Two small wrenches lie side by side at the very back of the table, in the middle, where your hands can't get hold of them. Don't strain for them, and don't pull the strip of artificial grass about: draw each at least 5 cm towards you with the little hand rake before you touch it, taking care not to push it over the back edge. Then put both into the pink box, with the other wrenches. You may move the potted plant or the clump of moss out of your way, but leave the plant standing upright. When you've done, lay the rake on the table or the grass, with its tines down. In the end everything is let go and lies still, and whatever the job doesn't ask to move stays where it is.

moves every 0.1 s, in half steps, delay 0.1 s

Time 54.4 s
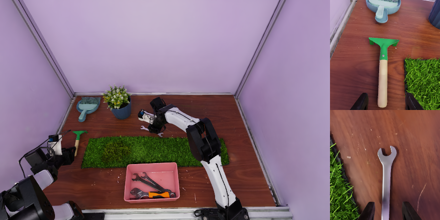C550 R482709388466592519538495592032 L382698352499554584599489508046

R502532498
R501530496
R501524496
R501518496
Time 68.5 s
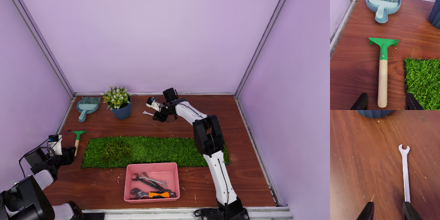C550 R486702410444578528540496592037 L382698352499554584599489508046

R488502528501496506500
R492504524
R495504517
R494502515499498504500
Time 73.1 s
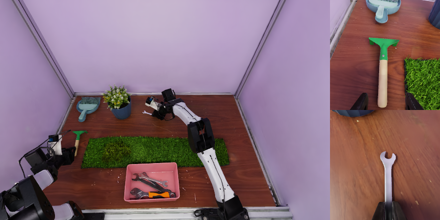C550 R483712418442576528538495592008 L382698352499554584599489508046

R510466486
R510430476496502499492
R511394466496502501492
R510360460499502504492
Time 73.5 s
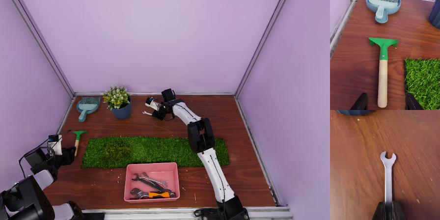C550 R484710414444579524538499592008 L382698352499554584599489508046

R505336457505500507492
R500352474510500511492
R498352466510498511492
R499374454508496509492
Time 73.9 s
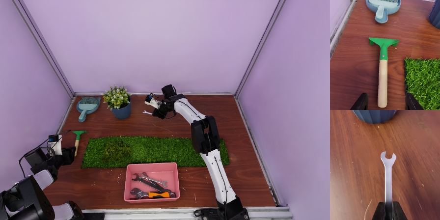C550 R484696409444579525537497593008 L382698352499554584599489508046

R501392431503492508492
R500392425505490507492
R498386425508490509492
R496384428510488509492
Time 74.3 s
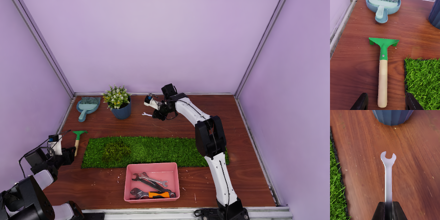C550 R485689396445581519533500594008 L382698352499554584599489508046

R498390423510486509492
R497406446510490509492
R499414441510490509492
R500416435508490509492
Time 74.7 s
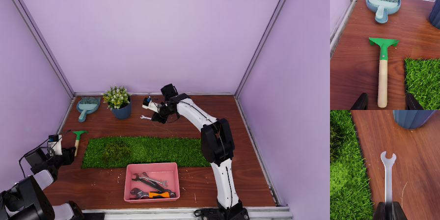C550 R485682387444581517529499596008 L382698352499554584599489508046

R501416421507488507492
R497414446510490509492
R497416444510490511492
R502426435508490509492
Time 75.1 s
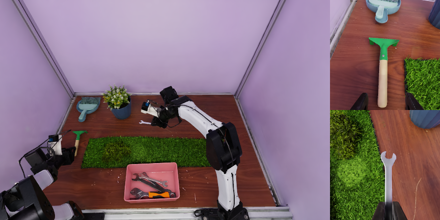C550 R485678375445582514524500597008 L382698352499554584599489508046

R505434418505488507492
R500430413508486509492
R498432411508486509492
R500438413508488509492
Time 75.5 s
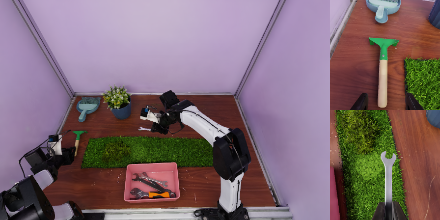C550 R486675362445583510518500598008 L382698352499554584599489508046

R502450415506488509492
R502458415506490509492
R503462416506490509492
R499464419508490509492
